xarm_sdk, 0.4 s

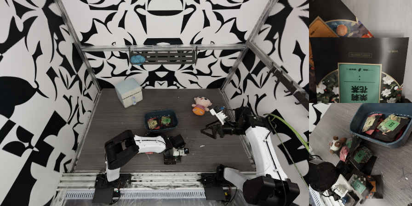R 206 -208 250, 29 78 -56, 58 -60 -54, 87. L 137 -34 17, 4 -21 -98, -100 -1 -4, 77. Camera -124 71 883, 63 -1 -78, -1 -100 0
right.set_servo_cartesian([205.8, -207.8, 250.1, -135.8, -38.8, 12.7])
right.set_gripper_position(838)
left.set_servo_cartesian([137.2, -34.0, 16.6, -177.4, -12.0, -90.2])
left.set_gripper_position(747)

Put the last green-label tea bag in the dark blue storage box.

right.set_servo_cartesian([205.6, -207.7, 250.0, -135.8, -38.8, 12.7])
right.set_gripper_position(850)
left.set_servo_cartesian([159.3, -22.0, 122.4, -177.9, -12.0, -88.7])
left.set_gripper_position(739)
